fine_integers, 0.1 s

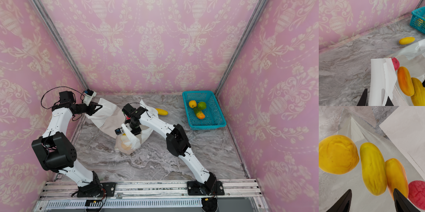R 318 142 89, 3 39 -92, 85 48 23, 63. L 435 335 220, 62 -56 -55, -61 -78 12, 17. Camera -110 -45 880, 63 -1 -77, -1 -100 0
31809,14226,8907,-14314,-25565,-5392,6311,43486,33477,21999,23497,-7260,11980,1745

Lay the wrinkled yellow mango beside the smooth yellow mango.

31941,15547,6010,-14246,-25647,-5342,6318,43488,33478,21984,23517,-7254,11968,1238
